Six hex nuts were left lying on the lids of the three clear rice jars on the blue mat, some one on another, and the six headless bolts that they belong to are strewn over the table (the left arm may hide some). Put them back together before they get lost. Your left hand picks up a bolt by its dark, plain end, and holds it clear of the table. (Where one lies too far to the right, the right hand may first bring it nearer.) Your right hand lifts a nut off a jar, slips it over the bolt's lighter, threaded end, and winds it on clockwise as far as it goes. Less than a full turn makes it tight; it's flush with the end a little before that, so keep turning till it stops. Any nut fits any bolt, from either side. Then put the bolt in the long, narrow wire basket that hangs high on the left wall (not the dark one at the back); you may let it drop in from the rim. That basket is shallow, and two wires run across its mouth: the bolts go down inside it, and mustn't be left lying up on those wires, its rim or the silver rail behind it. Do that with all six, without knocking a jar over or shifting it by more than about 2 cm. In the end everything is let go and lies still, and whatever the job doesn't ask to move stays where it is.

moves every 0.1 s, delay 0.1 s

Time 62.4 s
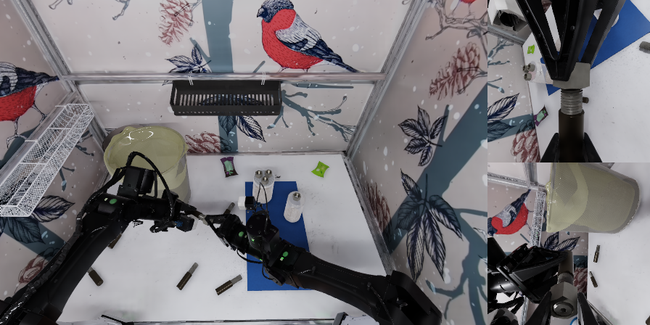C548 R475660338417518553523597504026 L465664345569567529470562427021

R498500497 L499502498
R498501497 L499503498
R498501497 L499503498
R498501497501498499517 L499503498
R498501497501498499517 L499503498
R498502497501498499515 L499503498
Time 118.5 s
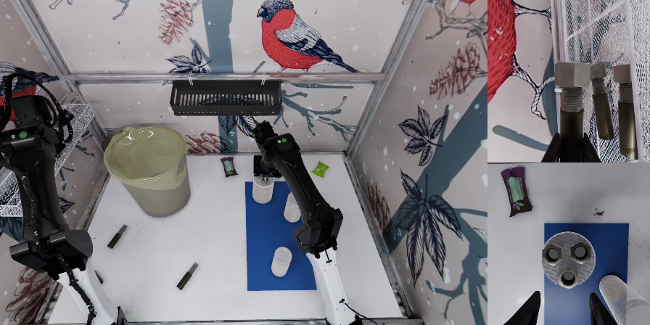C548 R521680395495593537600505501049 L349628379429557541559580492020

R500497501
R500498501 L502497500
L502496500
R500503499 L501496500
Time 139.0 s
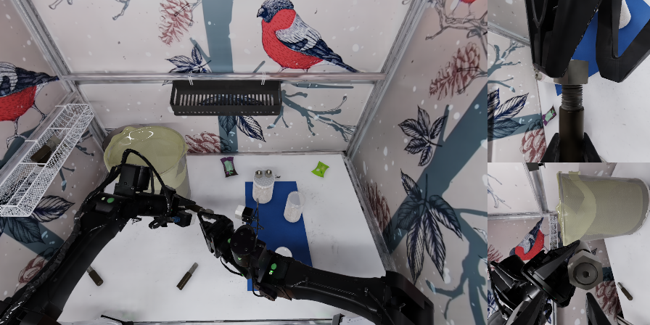C548 R471652335429510569503599489041 L465661348572562532474566430021

R513527503499503487500 L493512489494502504490
R517523500499503489500 L491511492494502503490
R526517505501504486500 L480504497495497503490
R534509511503505484500 L468497501495492503490
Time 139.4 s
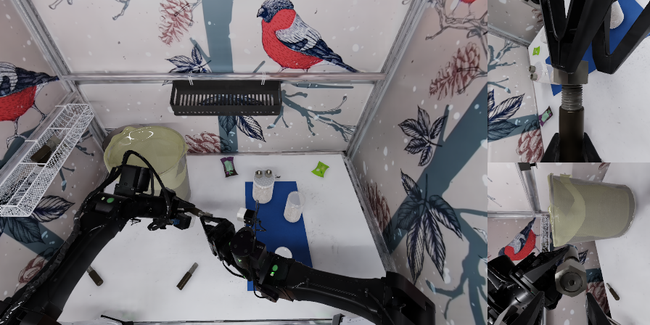C548 R474657335430517570512599489041 L463662346570565530472564428021

R542511531505507471500 L453483500494481504490
R546519546506507460500 L443471497494474506490
R546524561504505449500 L435460491494466506490
R544526566502501444500 L431455487493460505490
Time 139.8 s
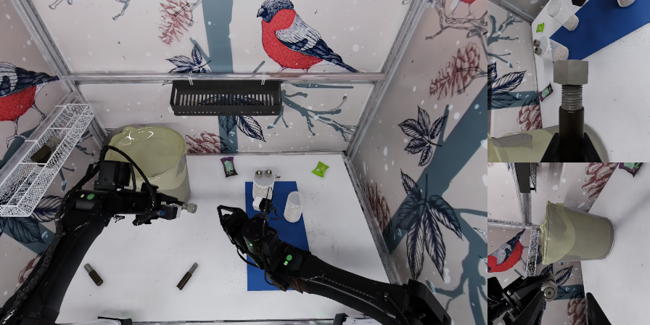C548 R489656349445528579537593493041 L446654350558568546487563423021

R543532567497495441500 L429457485492457504490
R544539565492491440500 L428461485490454503490
R545539562487487442500 L427465486490453501490
R545538560483483445500 L426466486491452500490
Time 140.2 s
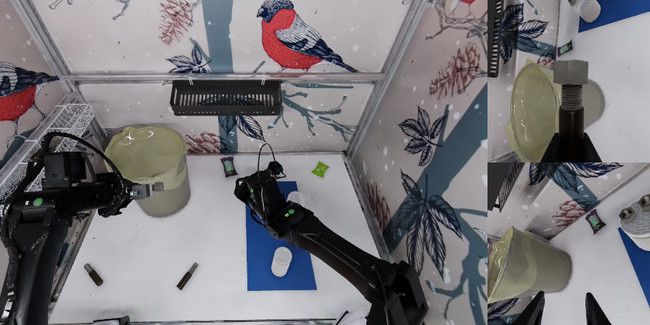C548 R503660375467552579578562492041 L424635349530568567518565426021

R545538557479479450500 L426469488492452499490
R546541554476477453500 L425471490493452498490
R542548544474476460494 L425471490495452497490
R538555534473476466494 L424470489497452497490
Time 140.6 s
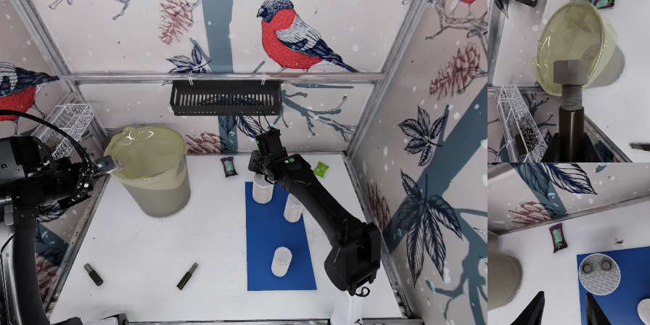C548 R517664401483572567597524499039 L402620348497567574550565443021

R529556514475480474500 L424482488497452496490
R522552501478484481500 L423494487495452495490
R513540486482489487500 L423519486490452493490
R507525485487493492500 L421534486487452492490
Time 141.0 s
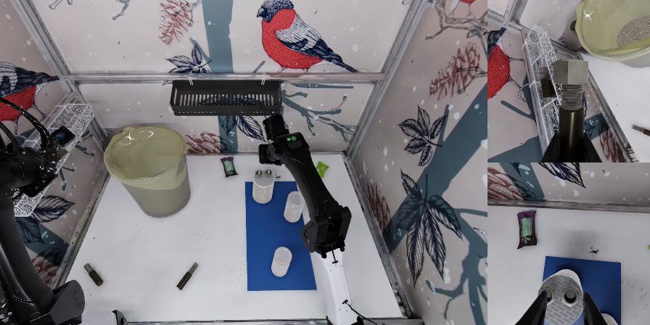C548 R525675410490584554599505511036 L378612347466567566572564472021

R504518485490496496500 L426546486485457492490
R502514490493498498500 L430545486487461494490
R501516493493499498500 L443536487491471497490
R501514493494499498500 L454530488494479499490
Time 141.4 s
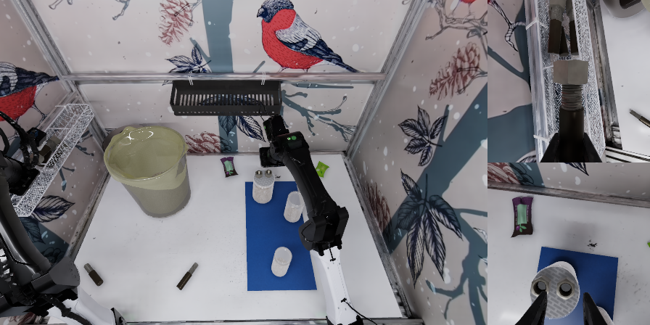C548 R525677407490587549599503515036 L358626345453578541584554493021

R501510496496500499500 L466520493496487501490
R501510496496500499500 L474512497498492503490
R501507497 L482503499500495504490
R500503499 L487502499500497503490
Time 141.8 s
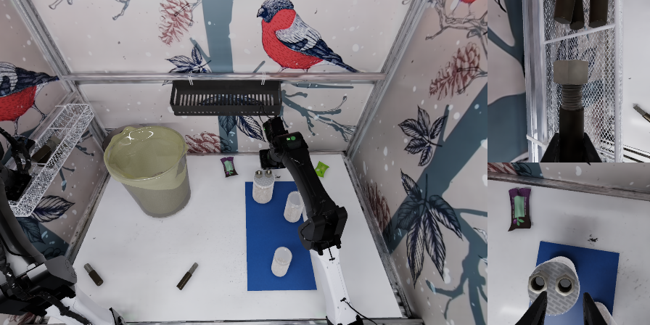C548 R526679406491588546599502515036 L351632344451580535585553498021

R500502501 L490500497499497503490
R500500502 L491499497499497503490
R500499502 L493500497499497503490
R500498502 L493500497499497503490
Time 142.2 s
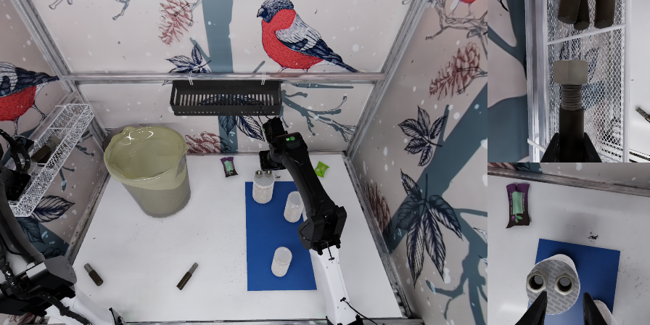C548 R526680405491589545599502515036 L350632344451580535585553499021

R499498501 L493500497499497502490
R499498501 L495499496499498502490
L497498497
L499498498
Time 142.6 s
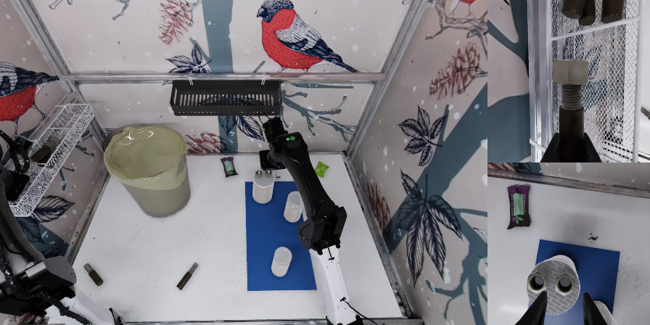C548 R526679406491589545599502515036 L349632343448579533584555500021

hold
hold
hold
L501499500500500500522
L501499500500500500522
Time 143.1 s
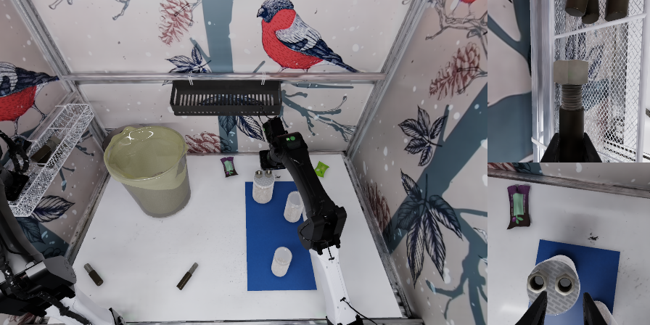C548 R526679406491589545599502515036 L348632343448579532584555500023

L501499500500500500519
L503501498
L504503497
L504504497
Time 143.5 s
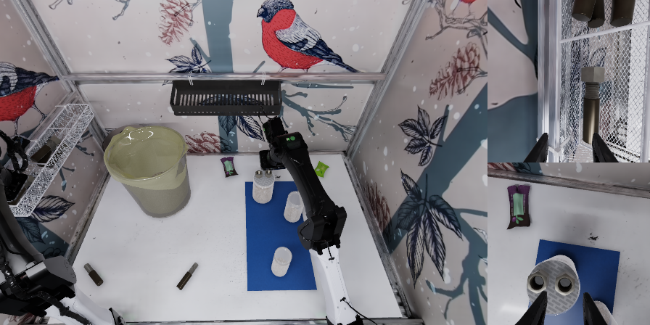C548 R526679406491589545599502515036 L348631344446577534583556502042

L507499498499501499500
L510495498500501499500
L522483499503501500500
L532474500506500500500
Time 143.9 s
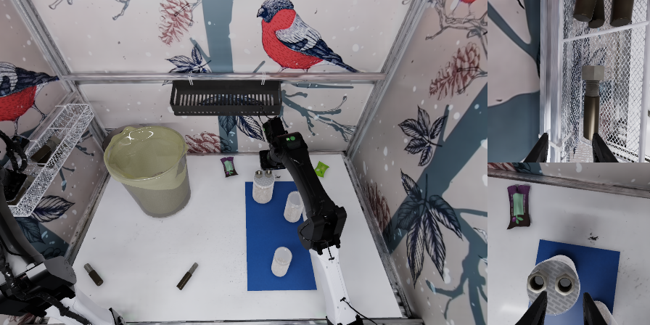C548 R526679406491589545599502515036 L349628343446576535582557503042

L551475502511501496500
L562481502513502492500
L569504498512503486507
L570521496511503483507
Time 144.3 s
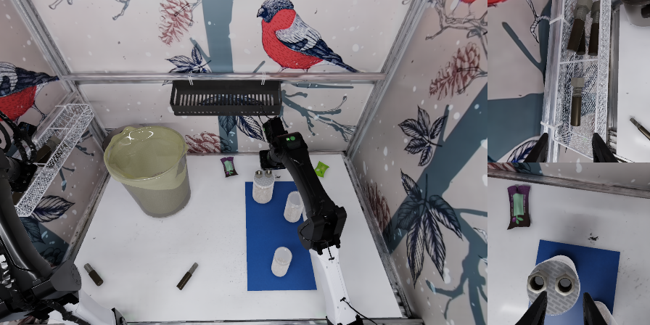C548 R525679406491589546599502515036 L367618344449571549583556507045

L565544493508504482500
L558552495509504483500
L553560496508505484500
L552560498509507485500
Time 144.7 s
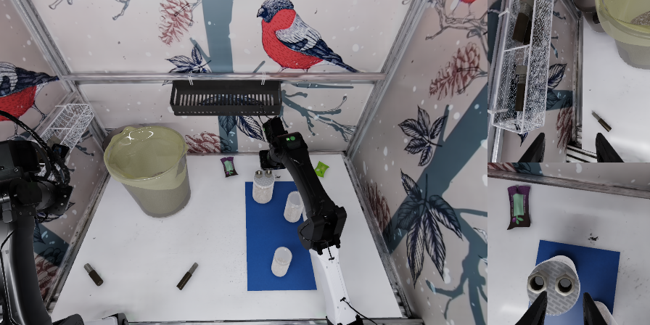C548 R525679406491588546599502515036 L388634336464576553591541503048

L553560499508509485500
L554560498507510485500
L555560497505511484500
L556561495504512484500
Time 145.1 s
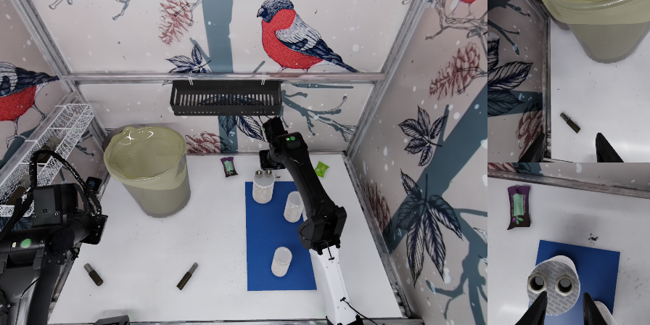C548 R525679406491588546599502515036 L406655330480578560595529493048

L557562493502514484500
L558563491500515484500
L558564490498516485500
L559563489497516485500
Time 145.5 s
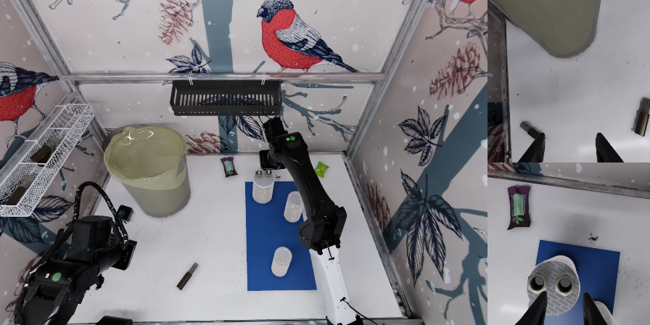C548 R525679406491588546599502515036 L423675324502578562595517475048

L559565488495516485500
L559563486495516486500
L556559487495515486500
L554555488495514487500
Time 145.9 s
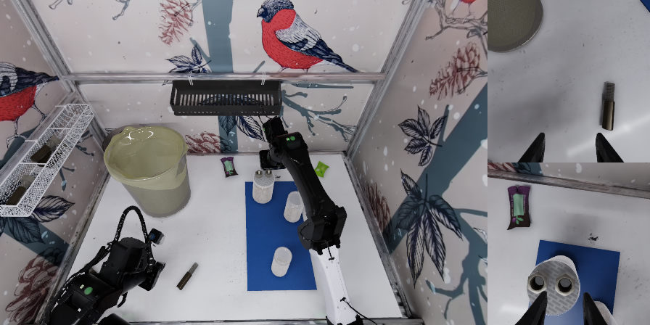C548 R525679406491588546599502515036 L441696318523582553589504455048

L542540493496509489500
L534529496497507491500
L521514500499503493500
L513508500499501495500
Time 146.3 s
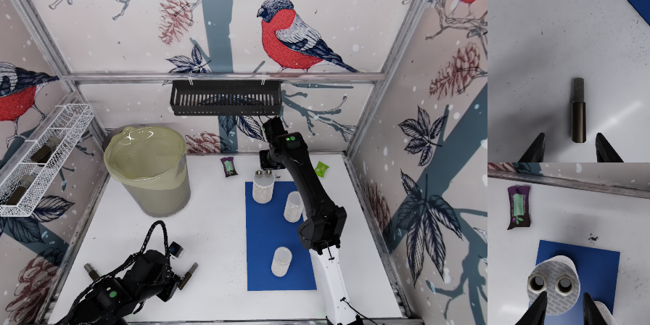C548 R525679406491588546599502515036 L451706316533581548585496447048

L507507499499501497500
L504509497
L503511495497501500500
L502511494496501501500
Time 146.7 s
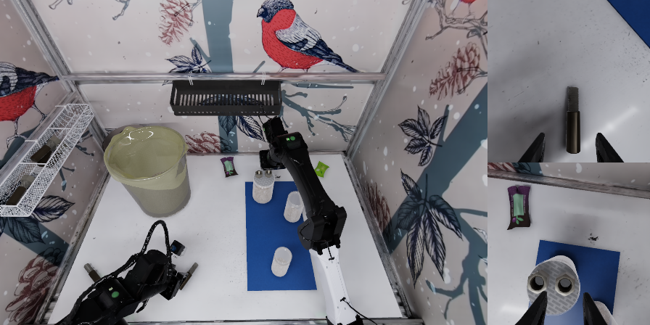C548 R525679406491588546599502515036 L452706317536579550585494448048

L501510494496501501500
L500506497
L500503498
hold
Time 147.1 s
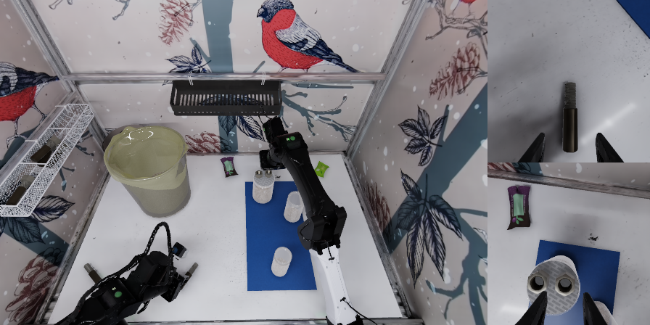C548 R525679406491588546599502515036 L453708315536581547585493447048

hold
hold
R500504500499501500500 L500504500498500502500
R499507499 L500508500496501504500
R498514499496502500500 L501516500491501508500
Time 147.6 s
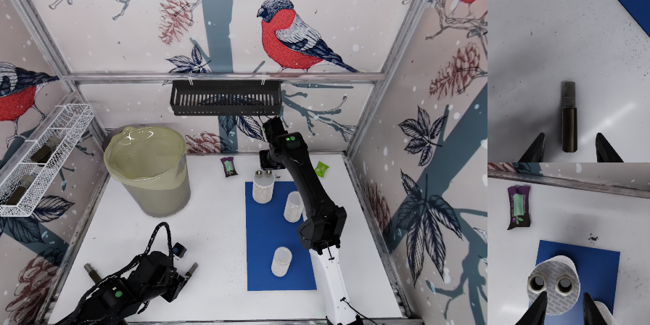C548 R525680406491589545599502515036 L453710315534583545585494447048

R498519498495502500500 L502520500488501511500
R498513499497502501500 L504519503487501511500
R499516496495501500500 L507515506488501510500
R499514497496501499500 L507512507490500508500
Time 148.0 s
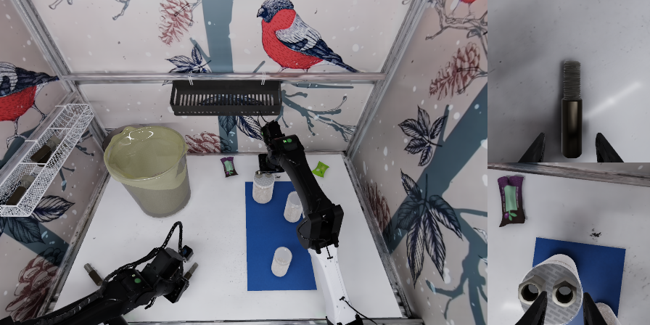C548 R525688405493591540599502512036 L451720313521594528585497447048

R499509499497500500500 L506510508491500507500
R499509498 L505507506494500505500
R499509497497500499500 L504504505495500504500
R500505495 L501503501497501503500
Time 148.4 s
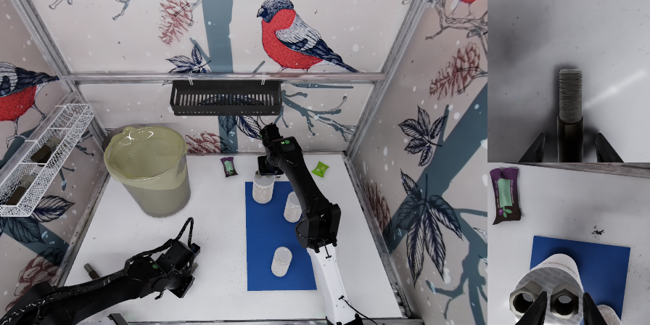C548 R525690406493592539599502512036 L453723315515597521585498448048

R500504496 L499503499497500503500
R500504496 L498503498
R500504496 L498503498
R500504496 L498503498
R500504496 L498503498
R500504496 L498503498
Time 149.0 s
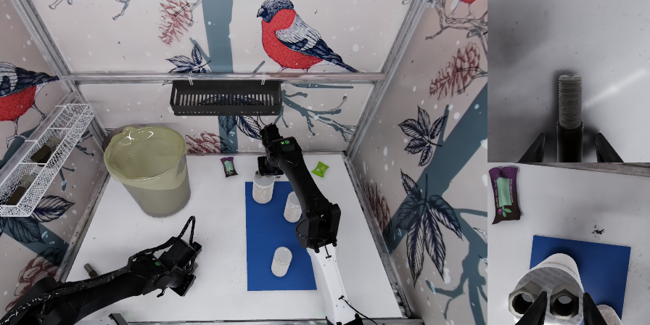C548 R525690406493592539599502512036 L454723316514597520585498448048

R500503496 L498503498
R499503497 L498503498
R499502498 L498503498
L498503498
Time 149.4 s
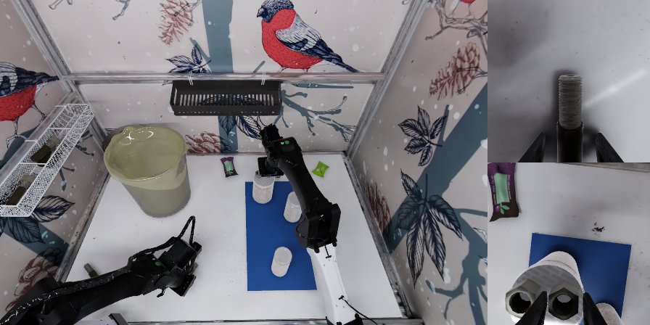C548 R525691405494593537599502512036 L454723316514597520585498448048

L498503498
R499497501 L498503498
R498494501 L498503498
R499494501 L498503498
